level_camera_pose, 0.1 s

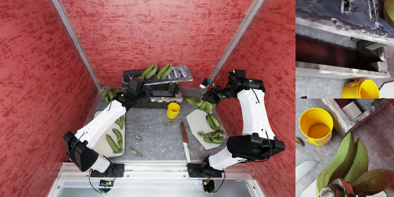R 369 491 415, -35 82 45, 62 -16 77, 26. L -2 491 457, 37 56 74, 85 -53 -3, 65. Camera 797, 1 77 63, 100 -1 0
R592623354465582545562484577026 L499623364537556574585447497065

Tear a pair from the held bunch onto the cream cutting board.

R582622343458583536552489585016 L500626360542565563583445501065
